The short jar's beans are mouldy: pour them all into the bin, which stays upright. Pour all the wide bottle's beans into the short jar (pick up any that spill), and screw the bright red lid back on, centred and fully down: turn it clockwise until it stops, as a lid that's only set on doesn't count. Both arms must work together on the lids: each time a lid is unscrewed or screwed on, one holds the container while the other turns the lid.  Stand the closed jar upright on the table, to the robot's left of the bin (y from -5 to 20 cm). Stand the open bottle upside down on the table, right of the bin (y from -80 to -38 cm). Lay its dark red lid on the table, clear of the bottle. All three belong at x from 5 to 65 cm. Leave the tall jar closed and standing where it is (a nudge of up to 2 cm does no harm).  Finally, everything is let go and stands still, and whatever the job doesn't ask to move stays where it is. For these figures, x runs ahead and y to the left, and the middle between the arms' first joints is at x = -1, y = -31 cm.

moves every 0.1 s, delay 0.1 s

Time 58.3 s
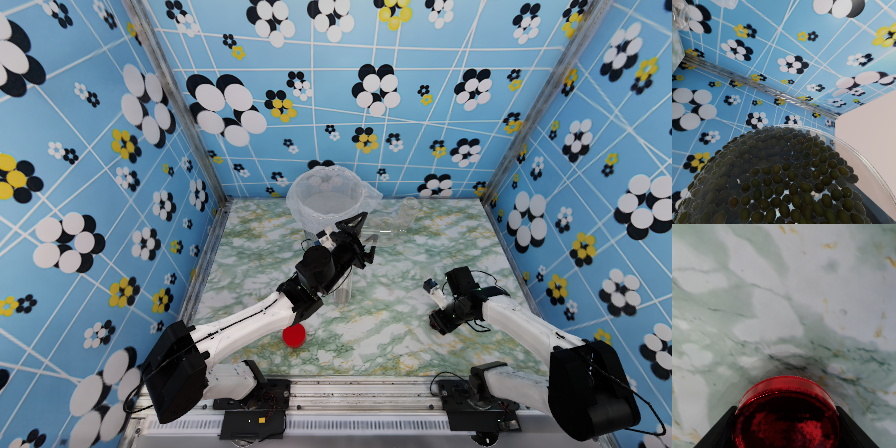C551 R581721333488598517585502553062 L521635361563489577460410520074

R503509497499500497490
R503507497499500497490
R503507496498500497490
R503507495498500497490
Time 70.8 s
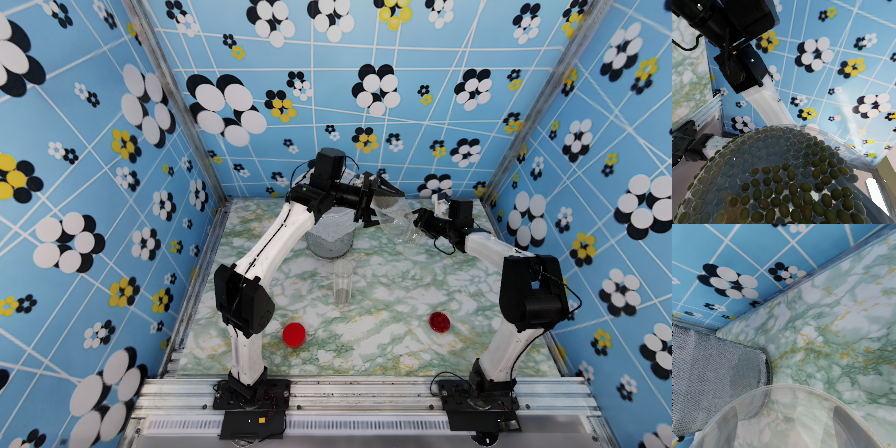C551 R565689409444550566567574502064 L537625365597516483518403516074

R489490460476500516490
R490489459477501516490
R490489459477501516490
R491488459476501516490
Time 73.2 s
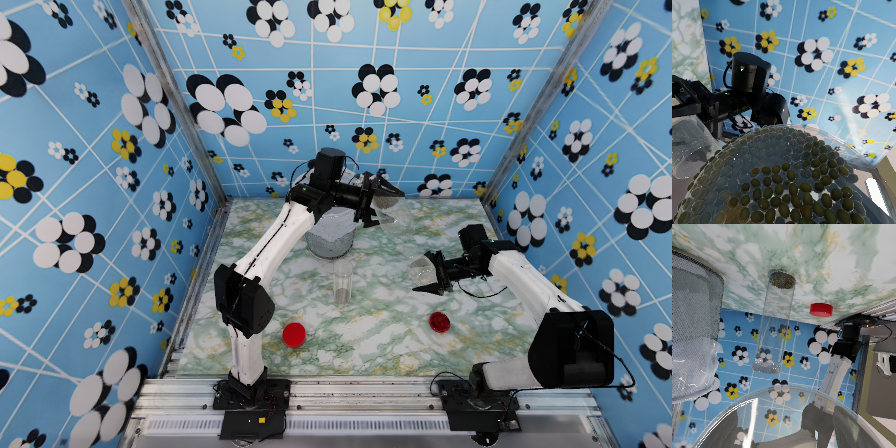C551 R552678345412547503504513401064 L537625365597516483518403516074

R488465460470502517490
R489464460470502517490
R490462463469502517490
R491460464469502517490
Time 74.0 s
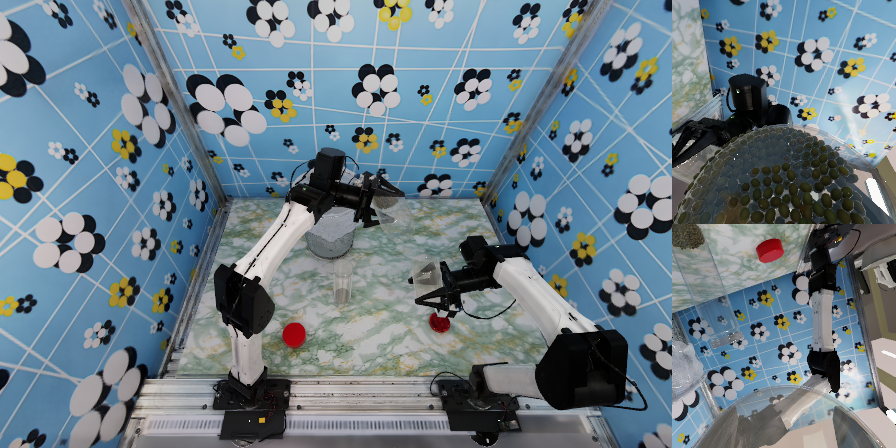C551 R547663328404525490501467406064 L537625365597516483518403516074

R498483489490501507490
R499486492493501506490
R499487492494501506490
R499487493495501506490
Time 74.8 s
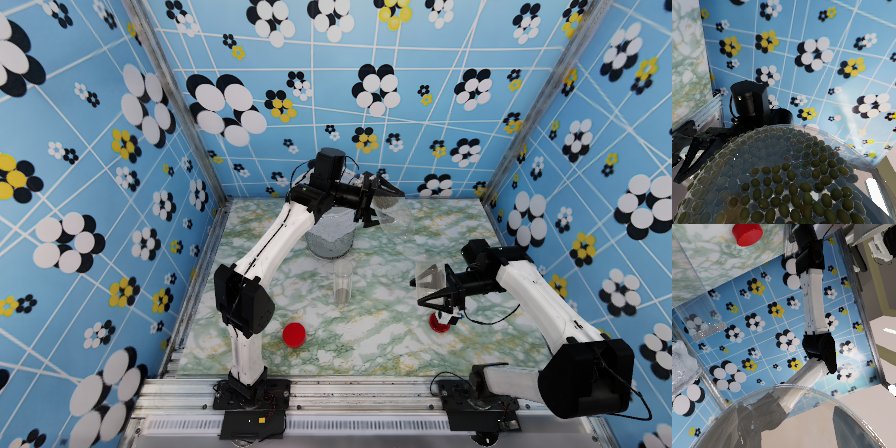C551 R546658325402517489502457410064 L537625365597516483518403516074

hold
hold
R500501502
R500501502
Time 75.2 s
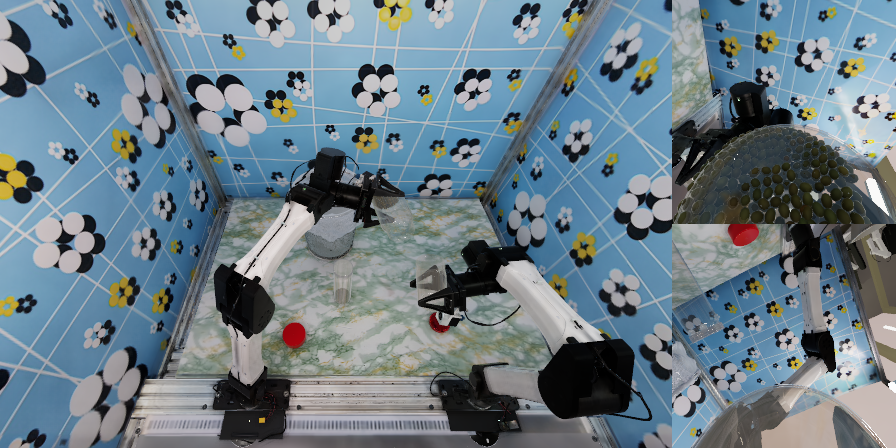C551 R546658324402516489503457410064 L537625365597516483518403516074

R500501502
R500501502
hold
hold
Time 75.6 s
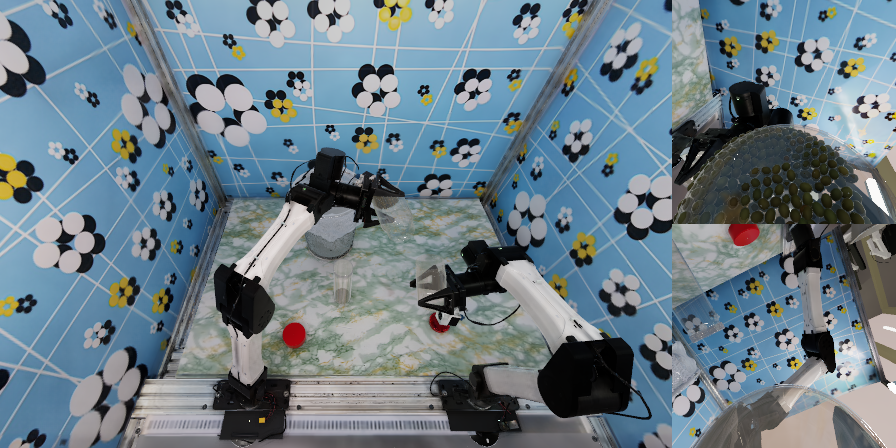C551 R546658325402516489503457410064 L537625365597516483518403516074

hold
hold
hold
hold
hold
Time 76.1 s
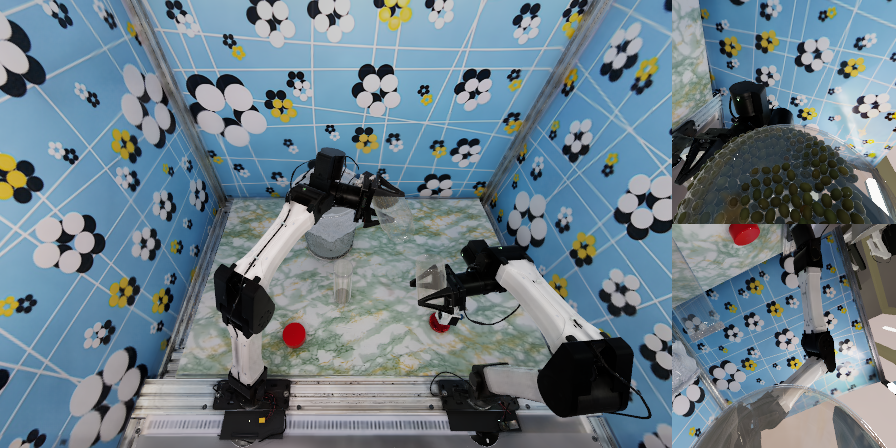C551 R546658325402516489503457410064 L537625365597516483518403516074

hold
L508502499504500502490
L515504498507500503490
L522506497511500505490
L529511496513500506490
L525517500508500507490
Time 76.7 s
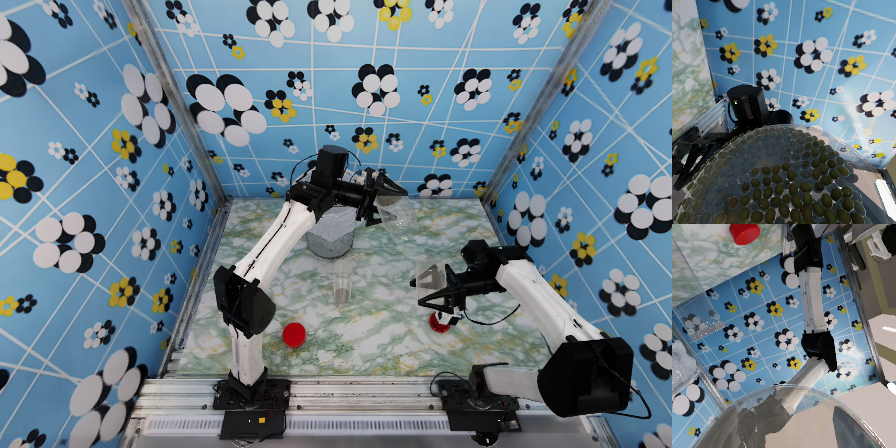C551 R546658325402516489503457410064 L540622363597518486519402508074

L523524503506500508490
L520524506506499508490
L520522504506499507490
L519520501505500506490
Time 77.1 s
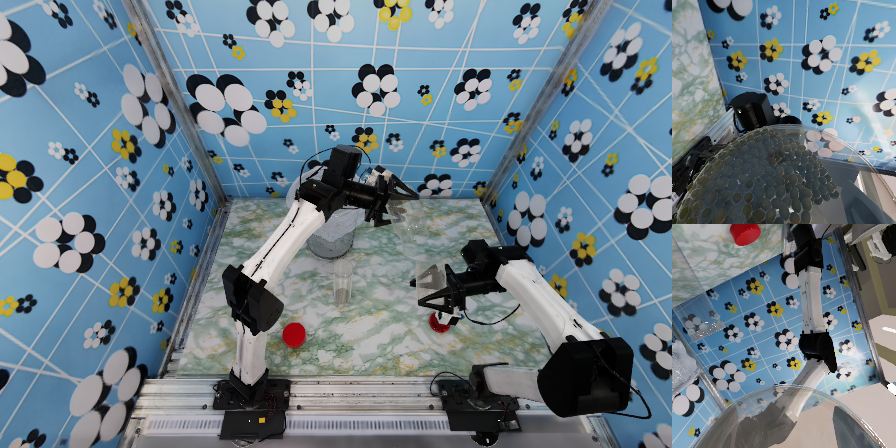C551 R546658325402517489503457410064 L545624363596524488524403499074

L518517501505500505490
L517516503505500505490
L517517504504500505490
L517517503504501505490
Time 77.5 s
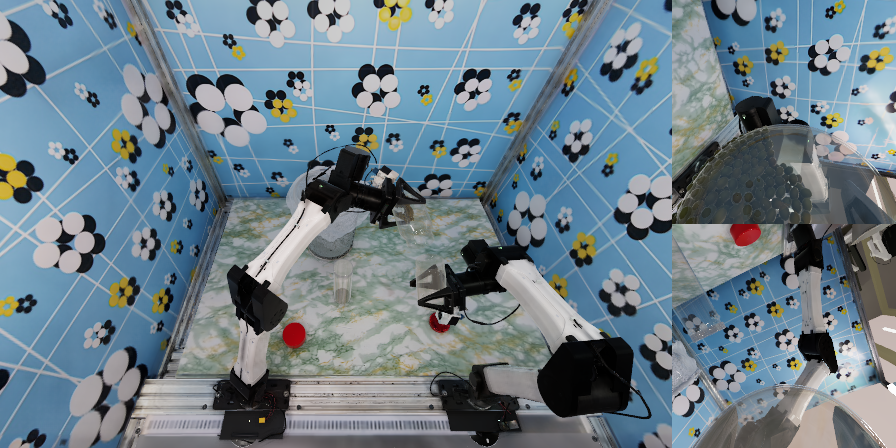C551 R546658325402517489503457410064 L548625362596527490527404494074

L515518502503501505490
L513517502502501504490
L510516502501501503490
L509514503
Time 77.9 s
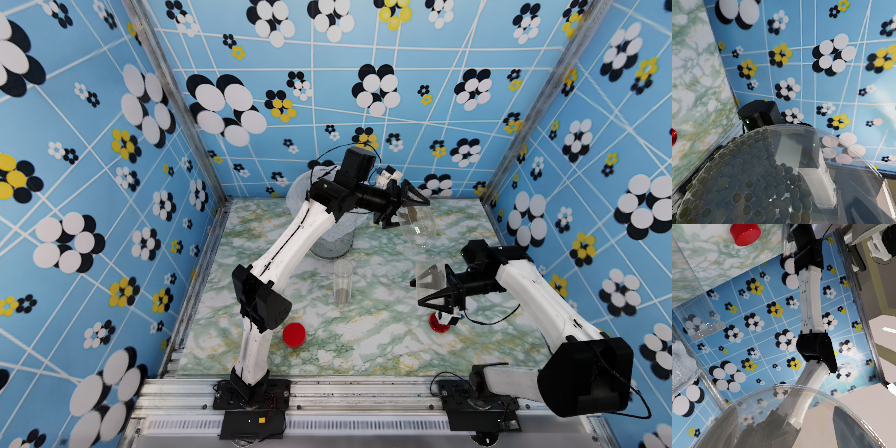C551 R546658325402517489503457410064 L550626362595530492529405491074

L509514503
L509514502
L509514502
L508512502
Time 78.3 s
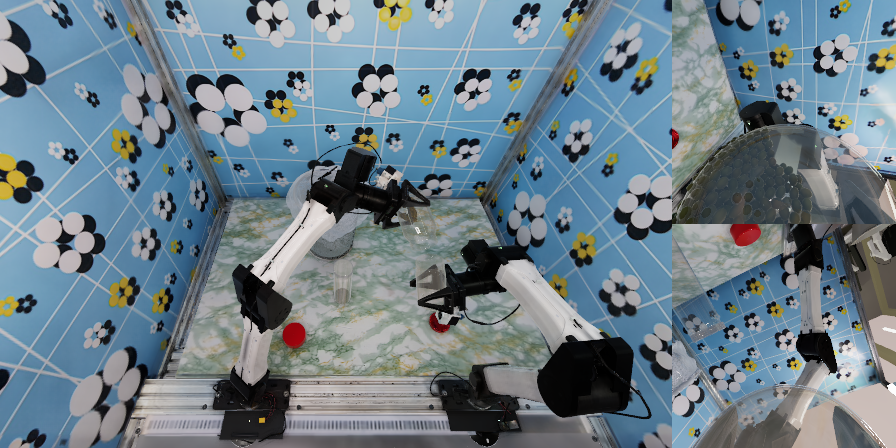C551 R546658325402517489503457410064 L551627362595531492530405490074

L505508501
L502502500
L499497499
L499495499
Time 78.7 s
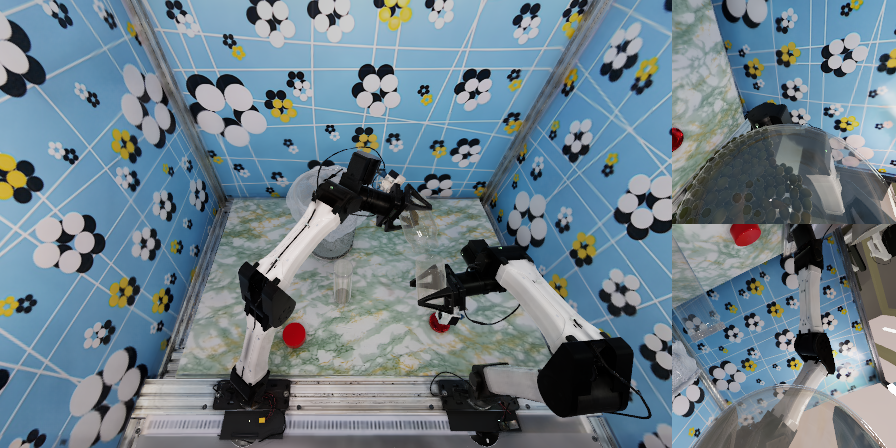C551 R546658325402517489503457410064 L553631363594532491532406491074

L499496499
L499497499
hold
hold
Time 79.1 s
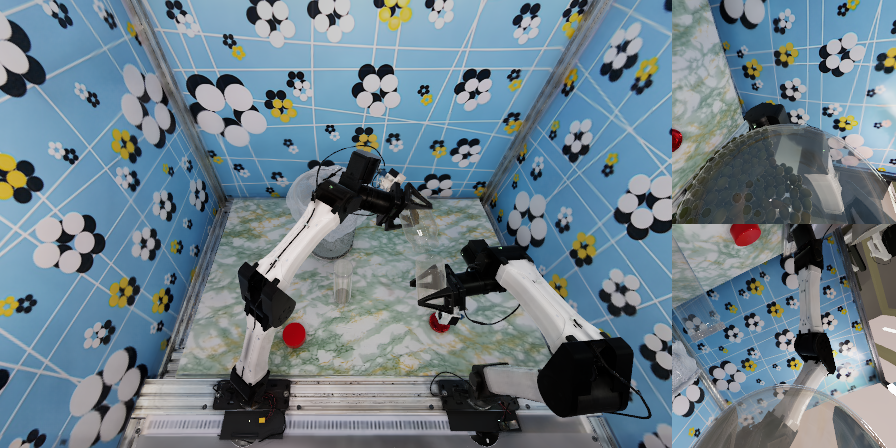C551 R546658325402517489503457410064 L553630363594532491531405490074

hold
L500498498503499501490
L499495496506499501490
L499490493513498502490
L498483491520497501490
L496477488525496501490
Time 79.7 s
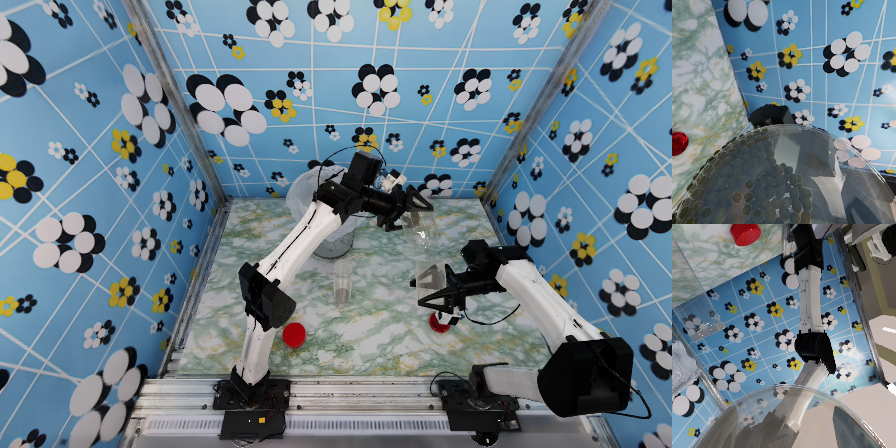C551 R546658325402517489503457410064 L553631362594535493533407485074

L493471486528495500490
L492471486528495501490
L494474485527495500490
L496477484527496500490
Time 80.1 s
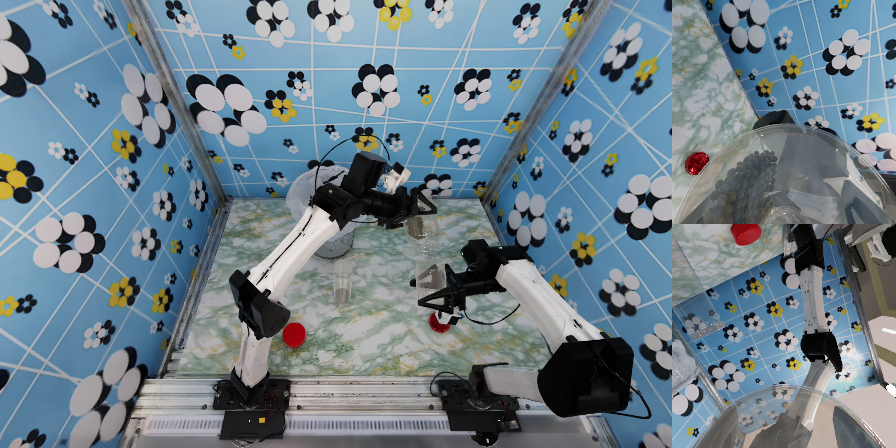C551 R546658325402517489503458409064 L553626359593537506537414464074

L496481485527496501490
L497483487527495501490
L497484491528494501490
L496485493528493501490
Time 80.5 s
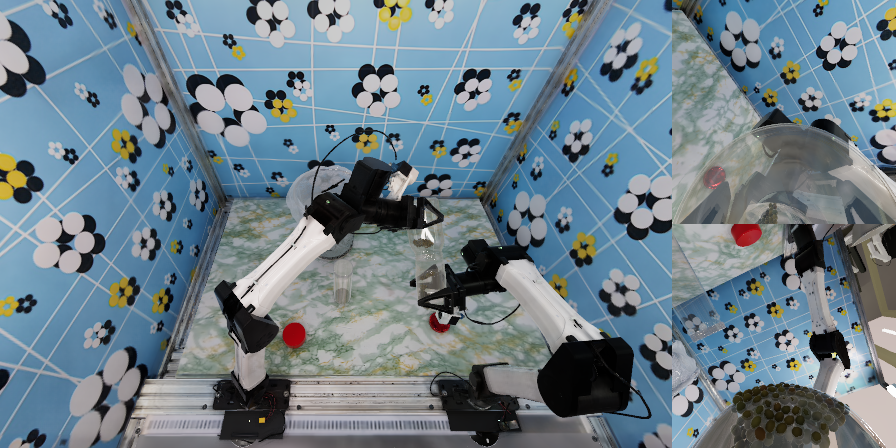C551 R546658325402517489503458409064 L553622352592537515539426445074

L497482493529493500490
R500500502502500501490 L497482492529493500490
R500501504505500502490 L497483492529493500490
R500502507510499502490 L497485492529493500490
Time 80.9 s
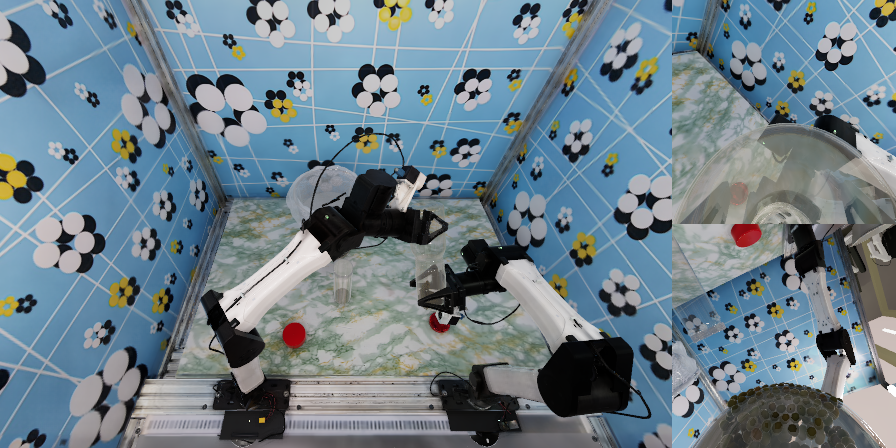C551 R546658325402518489503458409064 L553619347590534527543444429074

R499503510514498503490 L496486492529492500490
R499503513519497503490 L497487491528492500490
R499501516524497504490 L497487491528492500490
R499499518528496504490 L497487492528492500490
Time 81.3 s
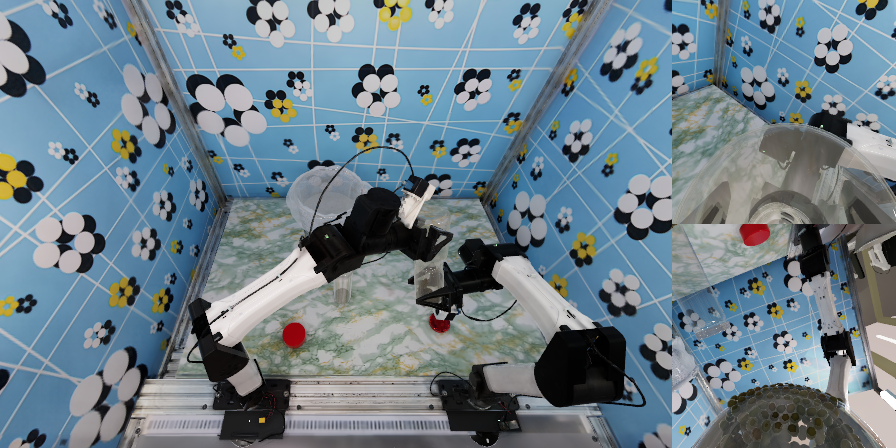C551 R546661328402517488505466406064 L553617342588527539546465419074

R499498518530496504490 L497488492527492500490
R499497519530496505490 L497489491527492500490
R499497518530496505490 L496491491527492500490
R498495519531496505490 L496491491527491500490
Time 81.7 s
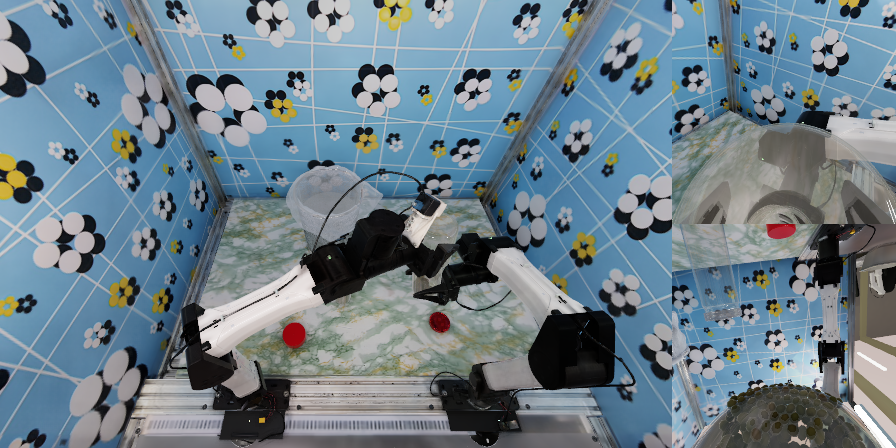C551 R545662333402518488510490401064 L554616336587518547549488414074

R498494518531496505490 L495492491527491500490
R498492518531496505490 L496492491527491500490
R497492518531496505490 L495493492527491500490
R497491518530496505490 L495494492527491500490
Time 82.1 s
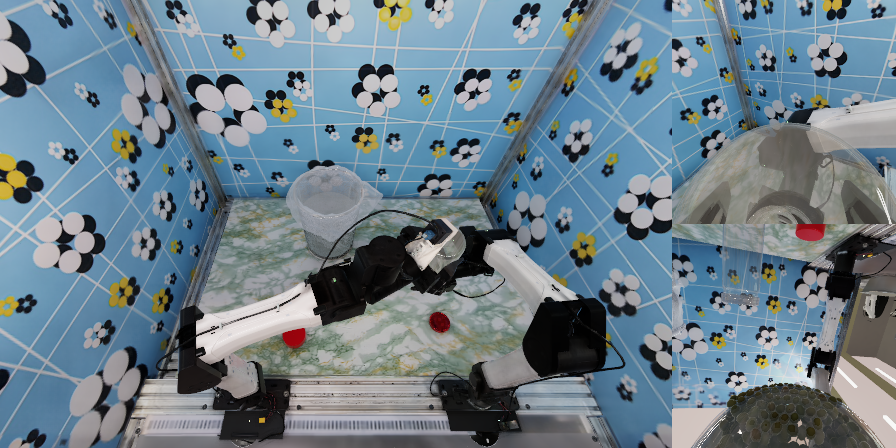C551 R545661339402518489514515402064 L555616330585507553552511415074

R497490517530496505490 L494495492527491499490
R497490514527496504490 L493494494523491499490
R497490511523496504490 L493493496519492498490
R498494504513498503490 L492490503509494497490
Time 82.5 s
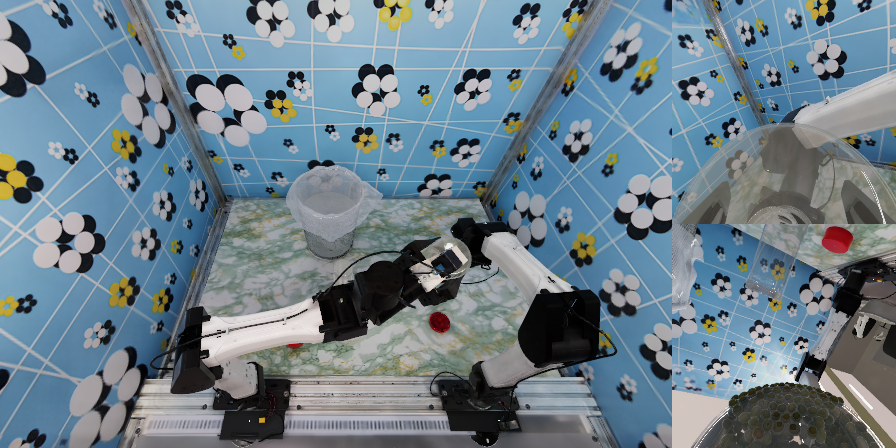C551 R544659344402518490516539409064 L557618326583496556554533423074

R499498498503499502490 L491489508500496496490
R500501490492501500490 L490488513489499495490
R501504485485502500490 L490486517482501494490
R502504481480503499490 L490486521477502493490
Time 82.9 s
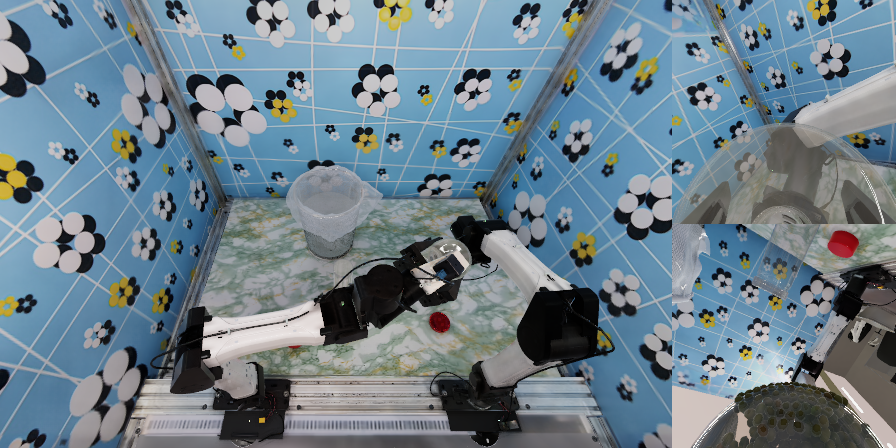C551 R544660345402518490517540410064 L556617327581495558556534424074

R502501479478504499490 L493491520474503494490
R502498479477504499490 L497501517472505496490
R502497479476504499490 L500509516471506498490
R502497480476504498490 L502515517470507499490
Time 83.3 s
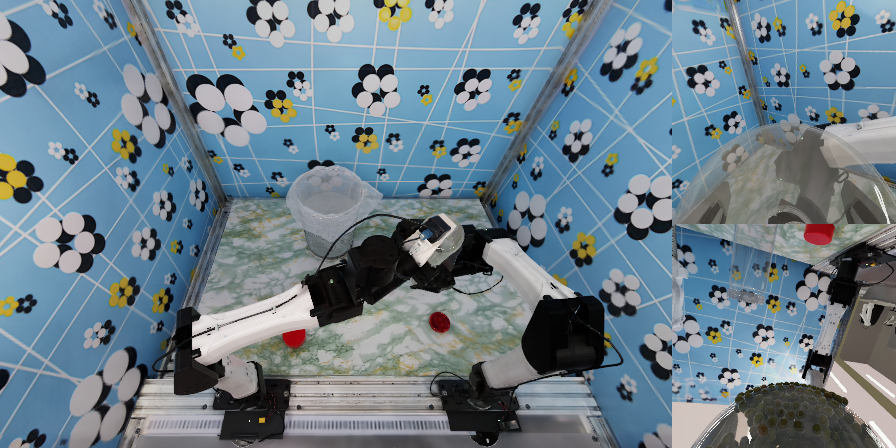C551 R545661339402518489514518403064 L553610333582500558557513419074

R503497479475505498490 L502517517469507499490
R503496478474505498490 L502516515469507498490
R502495479475505498490 L501514513471507498490
R502496485480504499490 L501512508477506498490
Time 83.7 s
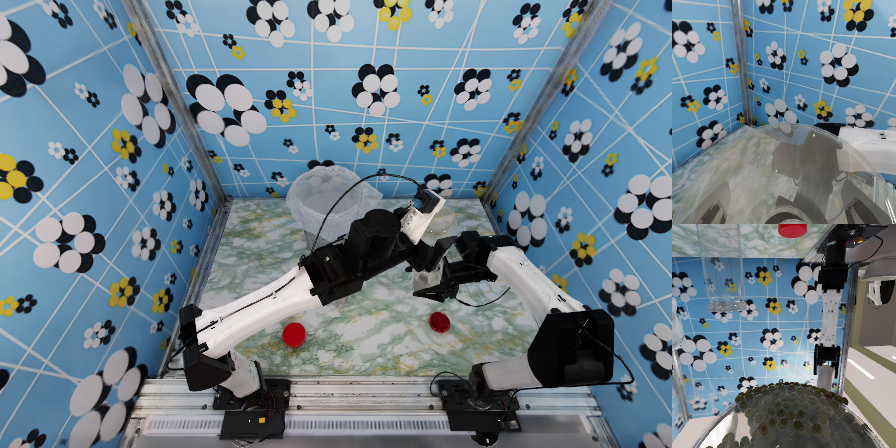C551 R545661333402518489510495401064 L552612340584513552553491416074

R502497487483503499490 L501511506480505499490
R501497488485503499490 L501510505482504499490
R501497487484503499490 L501508507483504498490
R502496487486503500490 L500507508484503498490
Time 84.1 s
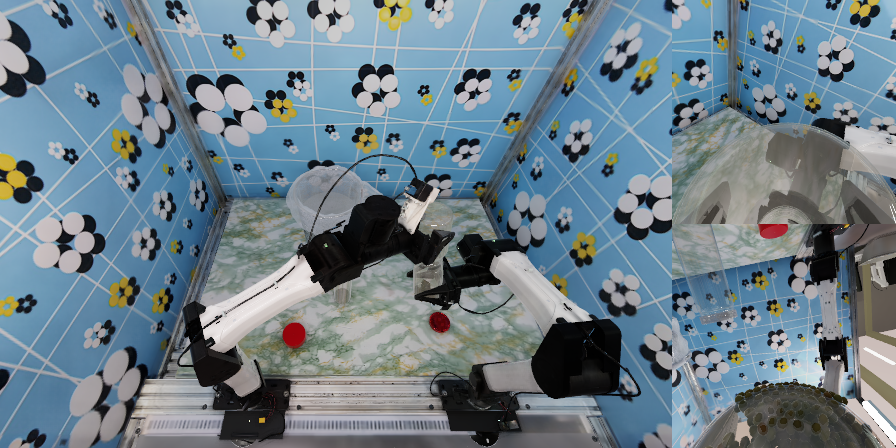C551 R546660330402518489507478403064 L553614342587521545549476416074

R501496488487502500490 L500507509484503498490
R501497488486502500490 L501506509484503498490
R501497490489502500490 L500505506488502498490
R501497491493502500490 L500504504492501498490
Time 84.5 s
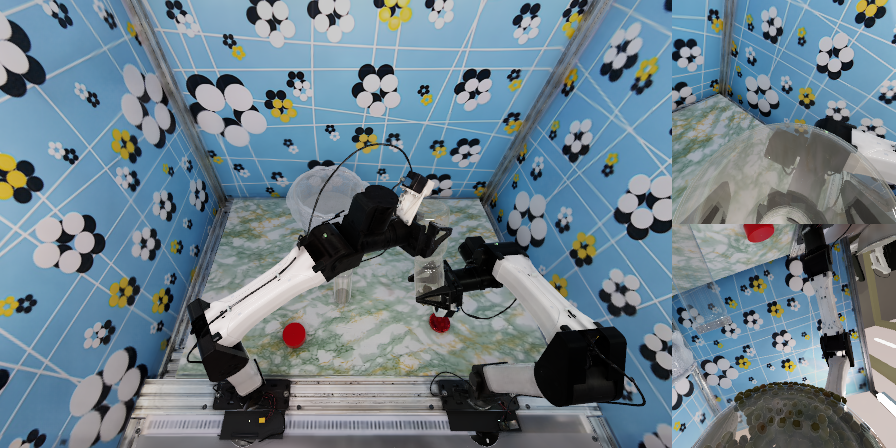C551 R546660328402518489505466406064 L553615344588525540547465419074

R501497493496501501490 L500503501494500499490
R501498495 L500501502496500499490
R500499496 L500501503497499499490
R500499497 L500500503497499498490
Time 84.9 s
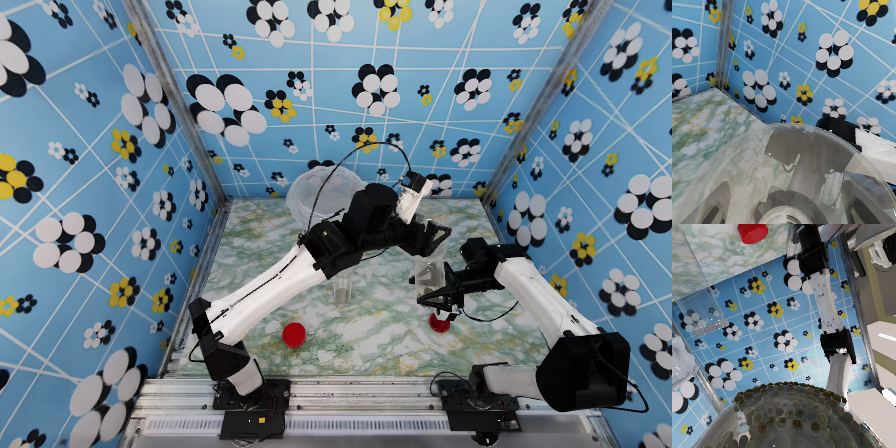C551 R546659327402518489504463407064 L553616344588527538546461420074

R500499497 L500499504
R500498498 L500499504
R500498499 L500499503
L501499502
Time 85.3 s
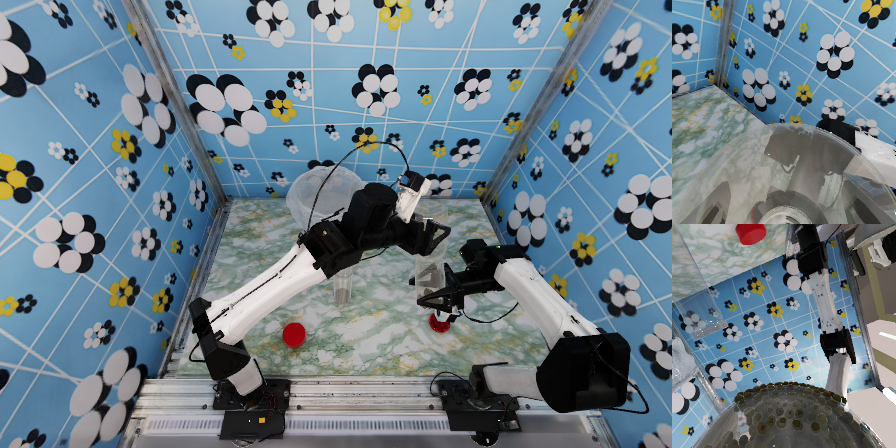C551 R546659326402517489504462408064 L552616345588527538547459422074

L500498500
L500497500
L500498500
hold
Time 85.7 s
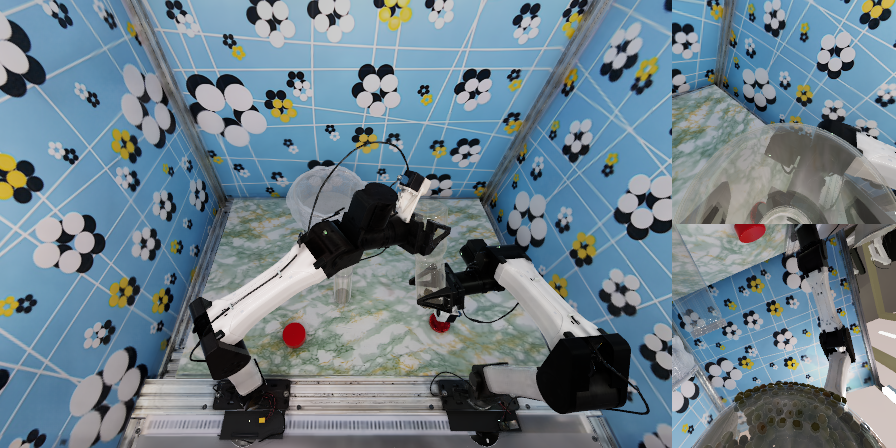C551 R546659326402516489504462408064 L553616345588527538547458422074

hold
hold
hold
hold
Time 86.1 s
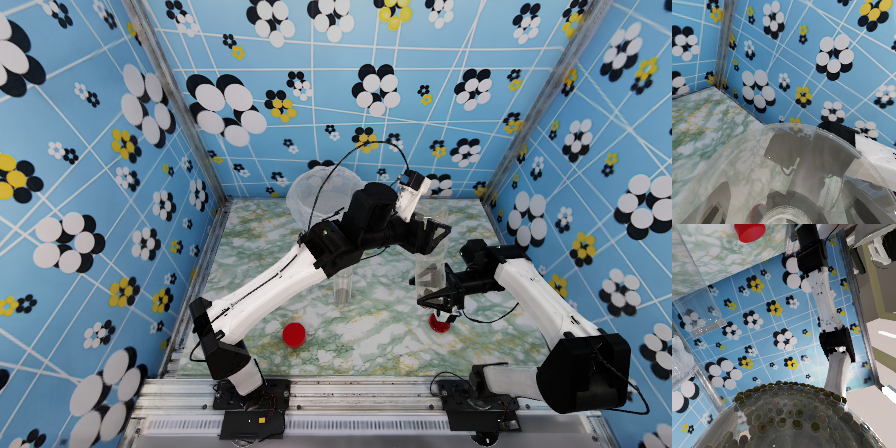C551 R546659326402516489504462408064 L553616345589526538546459422074

hold
L498492503
L497484507
R508505508503504495490 L495477509
R516511517506508491490 L494479509
R525517526509512486490 L496494504498501504490
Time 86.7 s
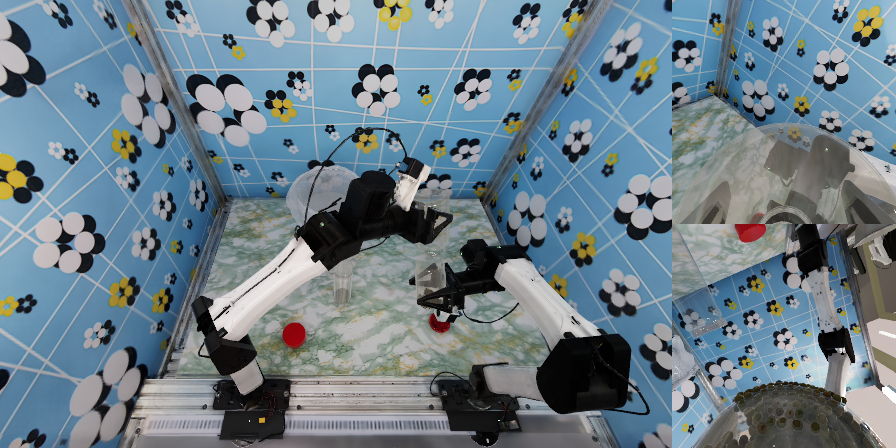C551 R547659327402517491502463407064 L552608348589522540545458421074

R530522530510513482490 L499506500498502505490
R522520523507509485490 L501515498497502506490
R524520524508509484490 L502515499498501506490
R527520527509511482490 L502512500498501505490
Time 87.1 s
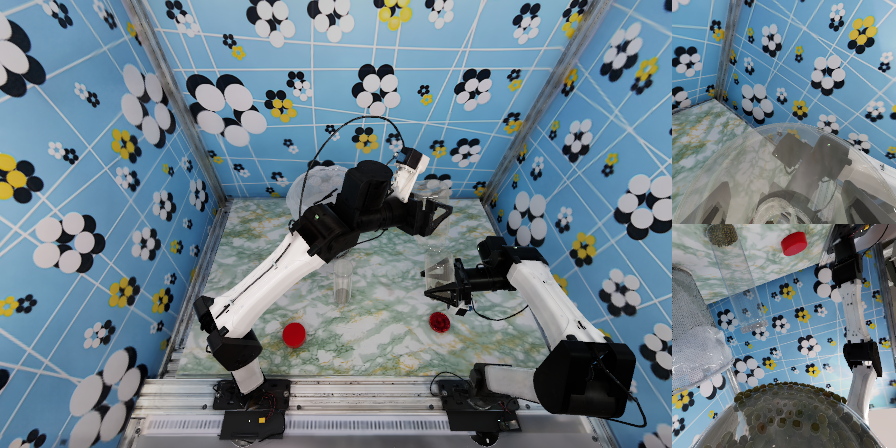C551 R554663334404528505486470406064 L551605348589522539545458421074

R524516524508509484490 L501510500499501504490
R528516526509511483490 L494509511502495504490
R532517529509512482490 L486507522506490503490
R528514526508510484490 L486506523506489502490
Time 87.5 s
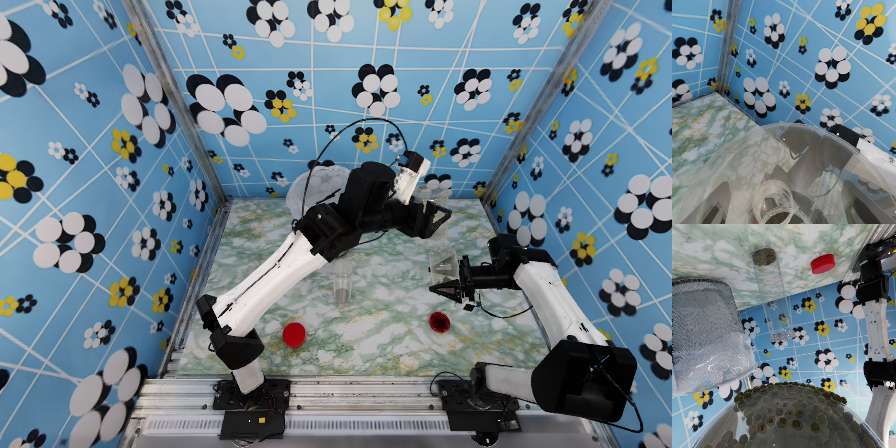C551 R561667340409538517474478406064 L551608349588526539547459422074

R532514528509511483490 L483510530507485503490
R534514529509511481490 L480507532510482502490
R531512527509510483490 L480501528510483501490
R534511528509511482490 L483506526510483502490
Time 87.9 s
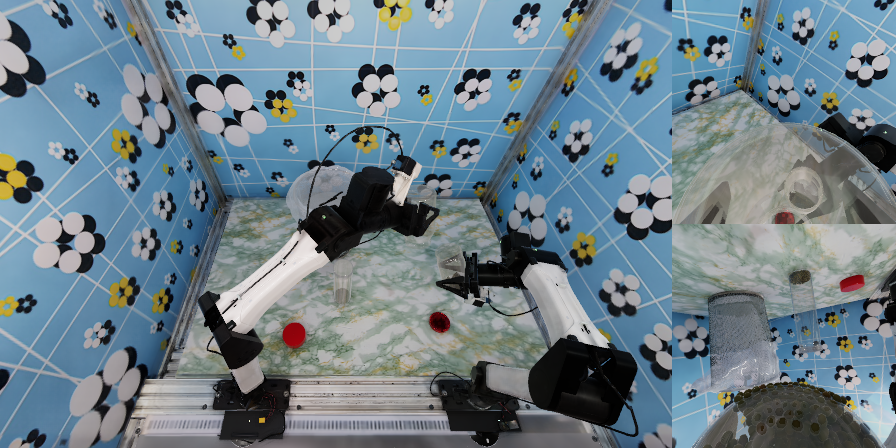C551 R570671345417548528461486409064 L548617358581532550559465427074

R535510529510511482490 L487509524510483502490
R537509529510511482490 L489514523509483502490
R538508529510512482490 L494520520508484503490
R539508529509512482490 L498521517508485503490
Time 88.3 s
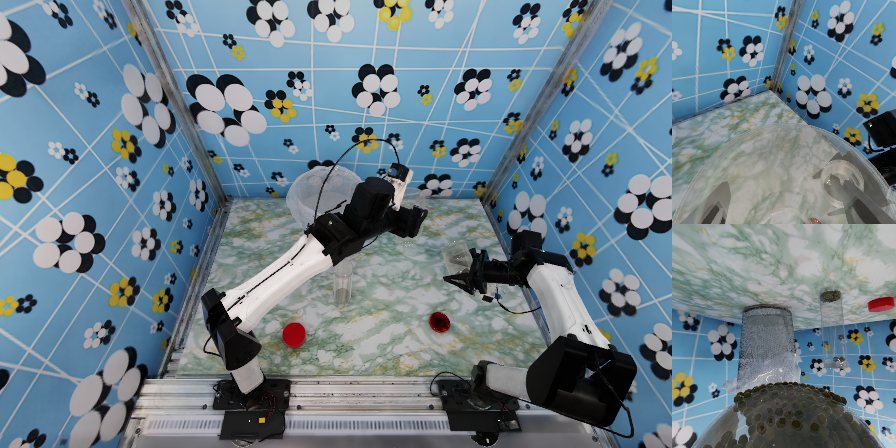C551 R578675351426555539452497412064 L545626366570534562571473435074

R541508530509512481490 L503523514508486503490
R542507530509513481490 L508528510508487503490
R544507530509513481490 L512534510507487503490
R545507530509513481490 L513539511506487504490
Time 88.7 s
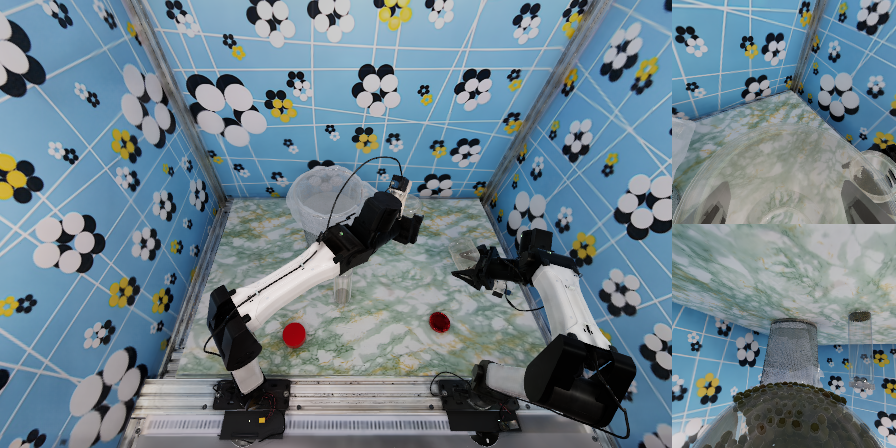C551 R587677357438561549444509418064 L546636369561535571579480442074

R536506525507510485490 L509526509505490502490
R537507525507510485490 L509524507505490501490
R540508526506511484490 L510524505506489500490
R545509528507513482490 L513532504506488500490
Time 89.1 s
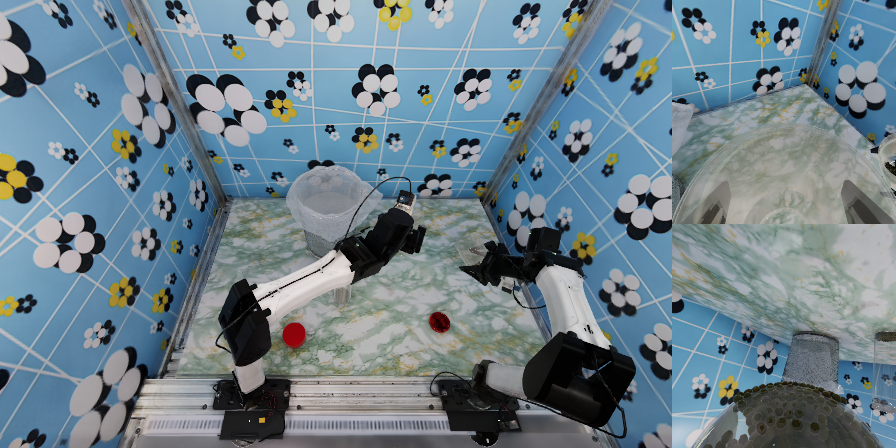C551 R596678361449565557439520423064 L550647371553536577584486448074

R537506524506511485490 L510528503505491501490
R539505524506511485490 L509531503504490501490
R543504525507512484490 L508529504506489499490
R548505527508513482490 L512533502507488499490
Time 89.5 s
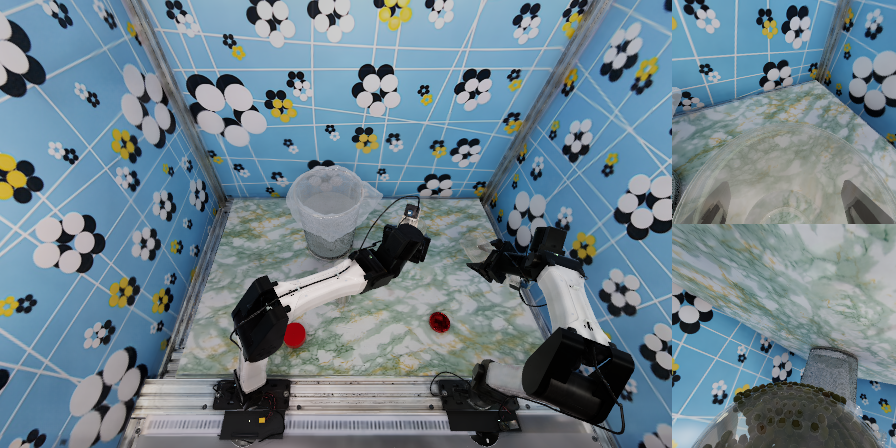C551 R603680365461567563436529429064 L554658372547535581588490454074

R540503523507511485490 L509528500505490499490
R538501522507511485490 L507530499504490499490
R538499521507511486490 L505529500505489498490
R542500522507512485490 L506534499506488498490
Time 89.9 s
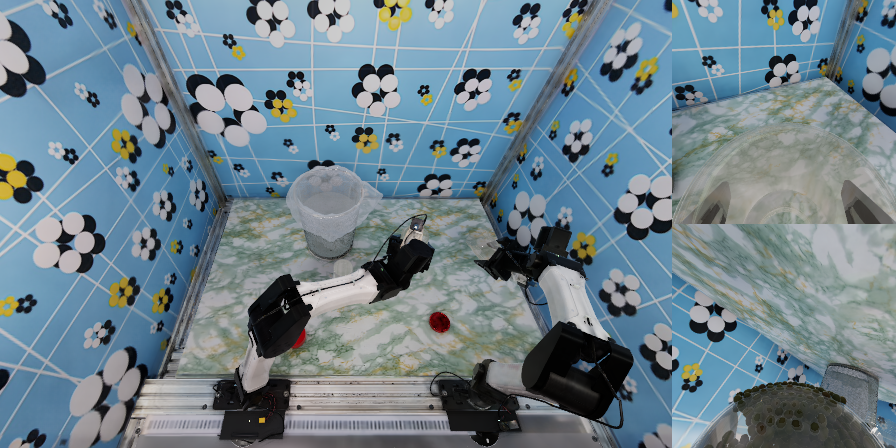C551 R611681369472568568434538435064 L558669373540533585591494459074

R536500519506510487490 L504529498504490499490
R527499516505508489490 L502533496504490500490
R520497513504506492490 L500532496505489499490
R518497512504505493490 L501537495505488498490
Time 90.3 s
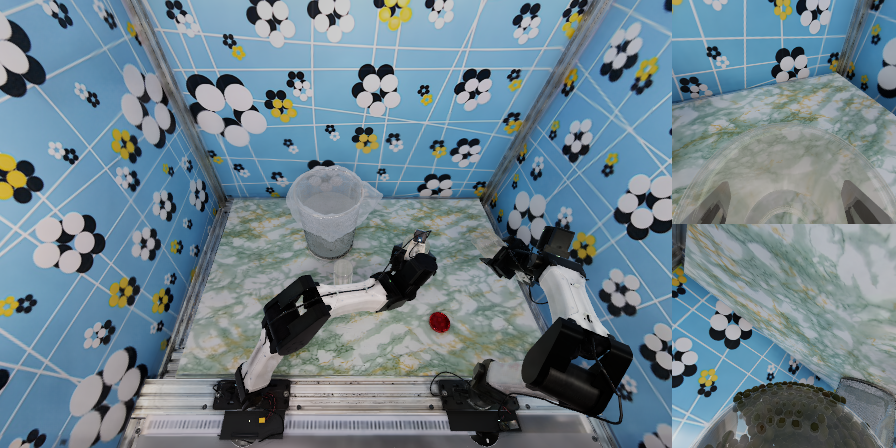C551 R617682371480568571433543440064 L560679373534530589594497465074

R516496512504505493490 L500543493504489500490
R516497512504504493490 L498540493503491500490
R514496510503504494490 L495530494504492499490
R510496508503502496490 L495515496503493497490
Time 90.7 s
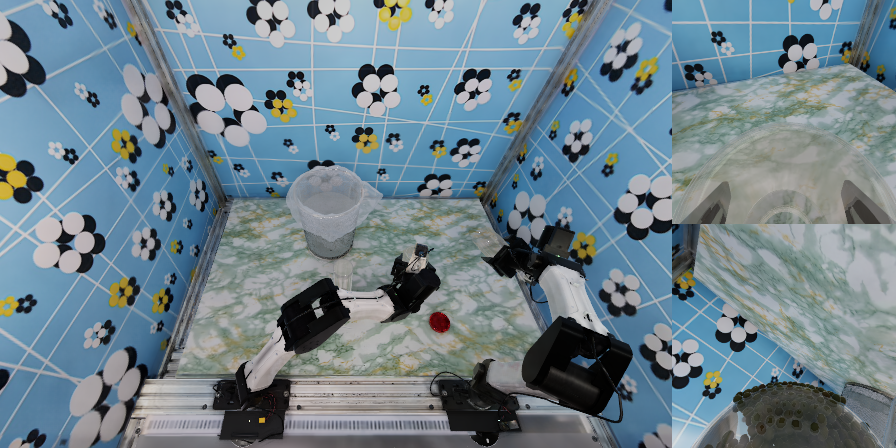C551 R619682372484568572433546442064 L562692371527529592596501471074

R506496505502502497490 L495512496503494497490
R503495504 L496513496502496497490
R502496502 L496517495501496498490
R500497501 L496520495501497499490
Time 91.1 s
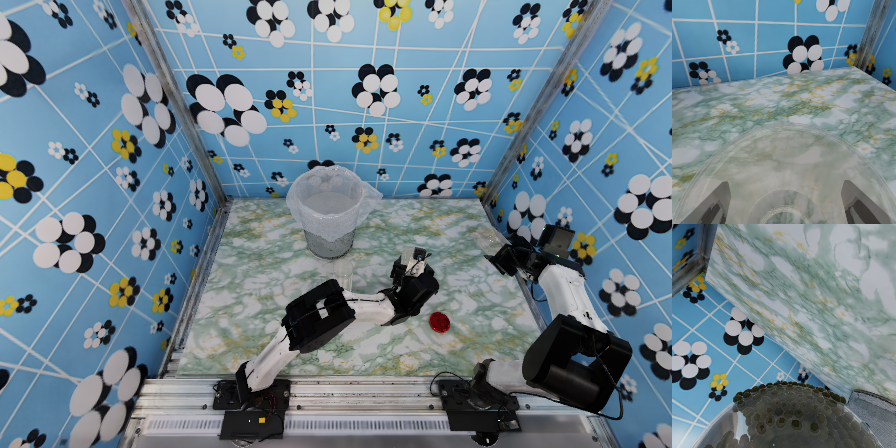C551 R621682374488567573433549444064 L562695372525526593597499474074

R499497501 L496519495500497500490
R499497501 L496517494
R499497501 L496516495501497500490
R500497501 L496516495501497499490
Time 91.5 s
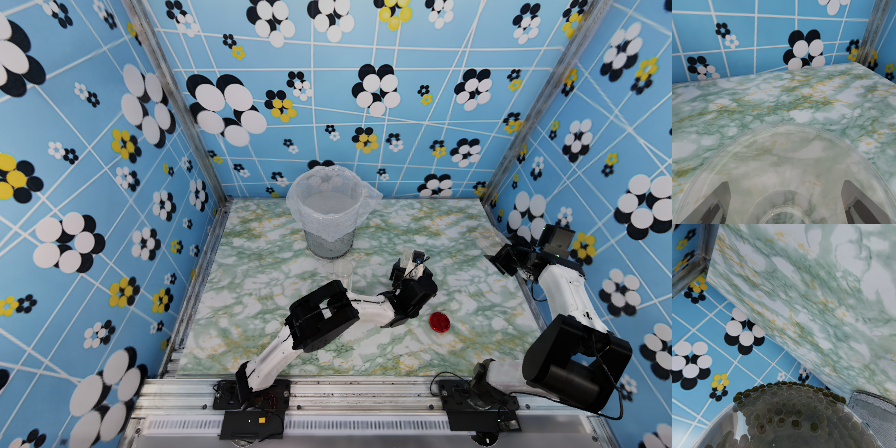C551 R621682374488567573433549444064 L562698372525526593597499474074

L496516494
L496513494
R499501499 L496509494
R499501499 L496507494
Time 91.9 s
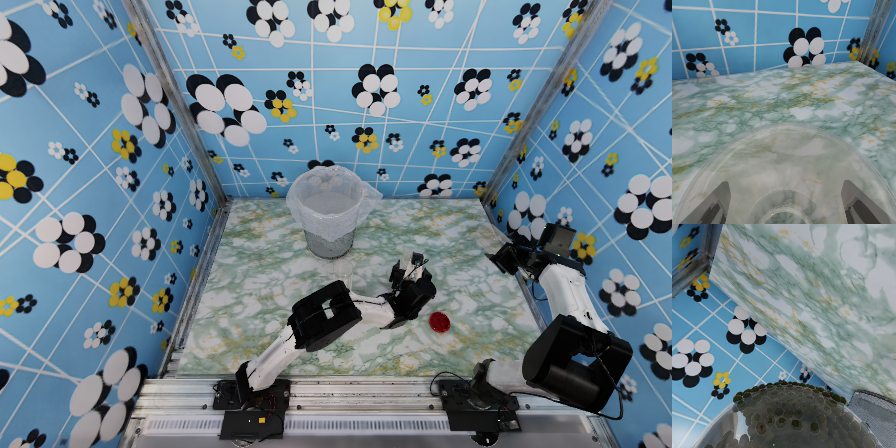C551 R622681374488566574433550445064 L562701372525525593597499474074

R499502499 L496507494
R499501499 L496508494
R499501499 L496508495
R499501499 L497506497
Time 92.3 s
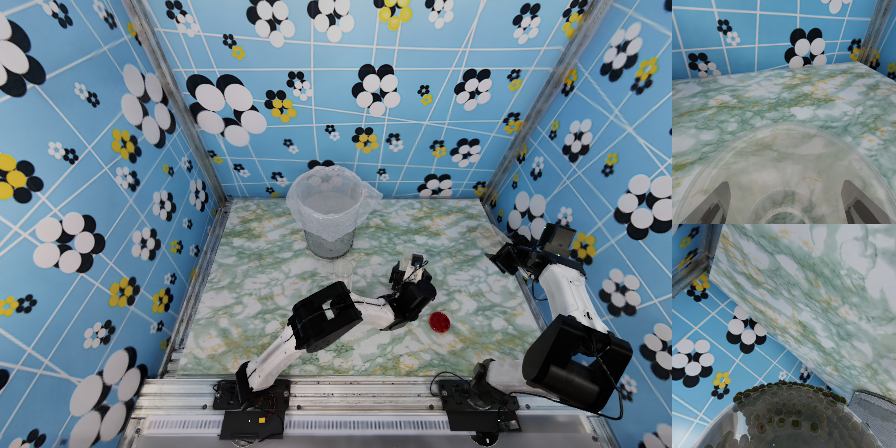C551 R622681374488566574433550444064 L561701371524525594597499475074

L497503499
L498503500
L499503500
L500503500
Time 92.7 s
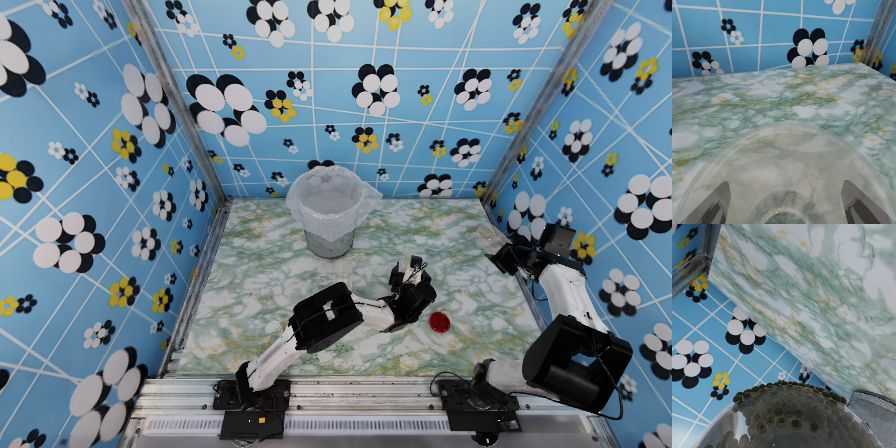C551 R621681374488567573433549444064 L561702370523524594597498477074

L500503500
L500503500
L500503500
L500503500
L500503500
L500503500
L500502500
L500502500499500501519
L500502500499500501519
L500502500499500501517
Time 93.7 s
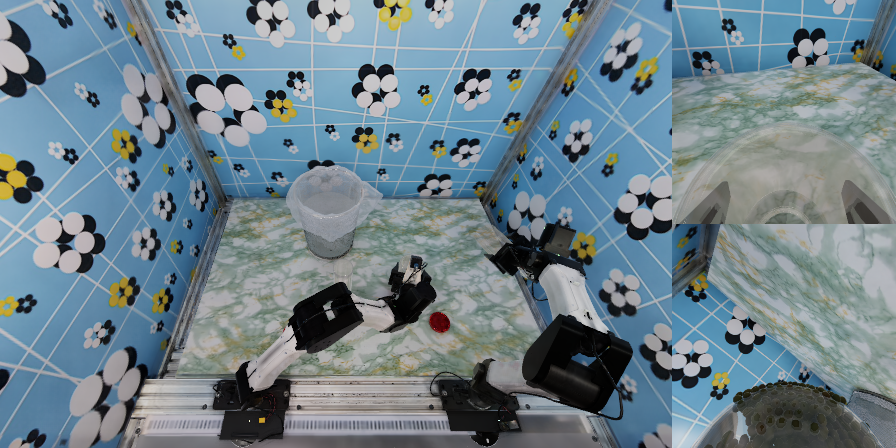C551 R621681374488567573433549444064 L561702370523524594597498477083

L501498500
L502493500
L502492501
L502492501
